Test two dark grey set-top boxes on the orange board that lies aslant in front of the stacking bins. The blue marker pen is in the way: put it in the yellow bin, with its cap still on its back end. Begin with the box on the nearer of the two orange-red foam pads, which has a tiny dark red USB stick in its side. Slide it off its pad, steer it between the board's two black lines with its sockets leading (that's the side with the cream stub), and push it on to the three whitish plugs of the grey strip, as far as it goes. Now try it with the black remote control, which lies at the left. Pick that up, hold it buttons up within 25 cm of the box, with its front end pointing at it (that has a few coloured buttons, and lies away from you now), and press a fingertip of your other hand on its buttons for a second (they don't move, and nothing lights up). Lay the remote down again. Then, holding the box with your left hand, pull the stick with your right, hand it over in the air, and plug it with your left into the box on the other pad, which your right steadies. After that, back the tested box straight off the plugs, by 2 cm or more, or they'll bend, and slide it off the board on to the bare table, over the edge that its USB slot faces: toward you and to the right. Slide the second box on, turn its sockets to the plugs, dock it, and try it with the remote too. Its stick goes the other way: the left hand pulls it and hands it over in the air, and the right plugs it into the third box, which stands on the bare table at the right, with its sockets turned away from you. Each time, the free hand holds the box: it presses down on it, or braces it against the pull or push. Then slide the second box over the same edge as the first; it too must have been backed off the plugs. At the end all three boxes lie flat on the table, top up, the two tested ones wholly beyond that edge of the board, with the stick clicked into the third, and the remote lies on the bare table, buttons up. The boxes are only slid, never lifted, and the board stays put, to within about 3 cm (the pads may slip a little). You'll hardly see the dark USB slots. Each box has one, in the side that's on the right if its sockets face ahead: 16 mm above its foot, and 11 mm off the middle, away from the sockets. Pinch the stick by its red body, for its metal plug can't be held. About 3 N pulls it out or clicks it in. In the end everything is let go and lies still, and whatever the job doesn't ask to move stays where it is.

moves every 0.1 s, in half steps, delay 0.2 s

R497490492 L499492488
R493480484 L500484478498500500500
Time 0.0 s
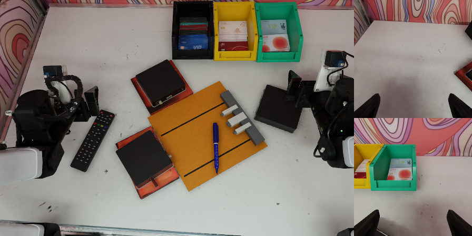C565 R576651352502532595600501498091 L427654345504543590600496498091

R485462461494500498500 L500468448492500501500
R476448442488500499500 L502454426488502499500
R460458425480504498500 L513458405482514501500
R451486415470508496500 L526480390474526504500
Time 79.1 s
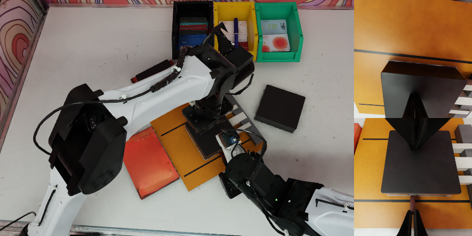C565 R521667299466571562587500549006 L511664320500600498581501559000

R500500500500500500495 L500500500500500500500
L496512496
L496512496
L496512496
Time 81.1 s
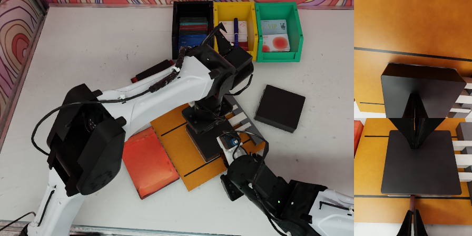C565 R522667299465571561587500550005 L510664320500600498581501559000

R493500517 L495518508
R495500516 L497518508
R495500516 L497518508
R495500516 L497518508
R495500516 L497518508
R495500516 L497518508
R495500516 L497518508
R495500516 L497518508
R495498516 L497518508
R492492521504502502496 L497512508
R488486523506504506496 L495506510
R488486523506504506496 L495502510
R488486523506502506496 L495498510
R488486523506502506496 L497498510
R488486523506502506496 L497498510
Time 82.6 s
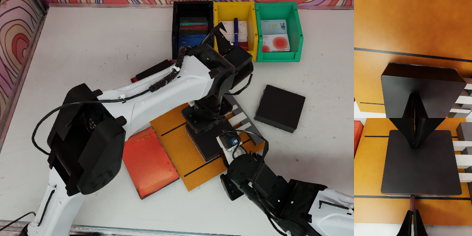C565 R522667299465571561587500550005 L510664320500600498581502559000

R488486521506502504496 L497504508
R488486521508504503496 L497510508
R491492517504502502496 L497516508
R495500512502502500496 L497520508
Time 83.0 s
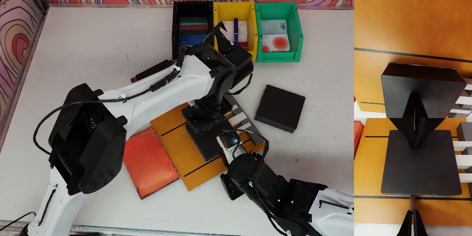C565 R522667299464571561587501550005 L510664320499600497581502559000

R495500512 L497520508
R495500512 L497520508
R495500512 L497520508
R495500512 L497520508
R495500512 L497520508
R495500512 L497520508
R495500512 L497520508
R495500512 L497520508
R495500512 L497520508
R495500512 L497520508
R495500512 L497520508
R495500512 L497520508
R495500512 L497520508
R495498516 L497518512
R494498521 L495518516
R494498525 L496516520
R492498529 L496516522
R494498527 L496516520
R496498522 L497516518
R505512510500502494496 L472574500493498517500
R514526499493500488496 L445632486482498533500
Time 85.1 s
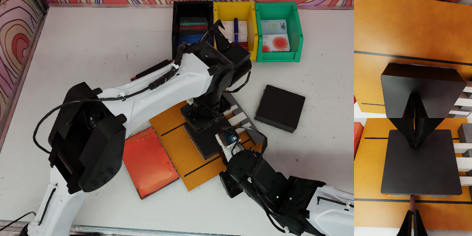C565 R521667300464571560586501550005 L509664321499600497581502559000

R525538486489500483496 L441630494484496533500
R536550473484498477496 L438626503489496535500
R542554469482498475496 L442616506492496531500
R545556462482498475496 L440616507492496531500
R547554460482498475496 L440616507492496531500
